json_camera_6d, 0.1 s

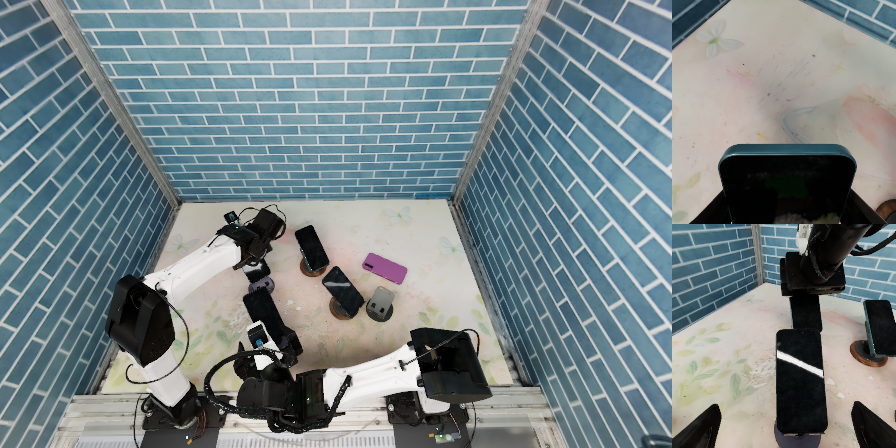R -174 264 688, -47 -46 75, 87 -39 30, 93. L -274 78 891, -41 8 91, 79 -46 40, 71. Camera 884, -1 -65 -76
{"right": {"position": [-0.174, 0.264, 0.688], "rotation": [-0.156, -0.796, -0.585, 0.867, -0.394, 0.304], "gripper": 0.093}, "left": {"position": [-0.274, 0.078, 0.891], "rotation": [-0.450, -0.885, -0.122, 0.794, -0.459, 0.399], "gripper": 0.071}}

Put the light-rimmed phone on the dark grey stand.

{"right": {"position": [-0.174, 0.264, 0.688], "rotation": [-0.156, -0.796, -0.585, 0.867, -0.394, 0.304], "gripper": 0.093}, "left": {"position": [-0.268, 0.092, 0.910], "rotation": [-0.477, -0.871, -0.119, 0.788, -0.484, 0.380], "gripper": 0.061}}
